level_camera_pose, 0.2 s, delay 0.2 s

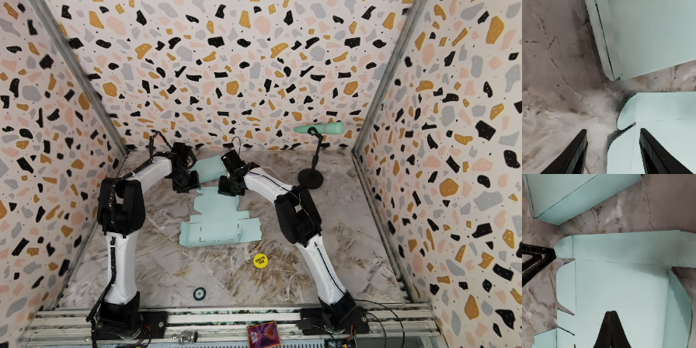R -137 791 591, -46 85 28, 89 44 12, 0. L -278 818 625, 16 96 23, 97 -20 17, 47. Camera 858, 1 75 66, 100 -1 0
R466698398454585528589544512000 L431704406516596523597480517047

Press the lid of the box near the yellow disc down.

R466709398458586528591541510000 L432704408519595525596477514046
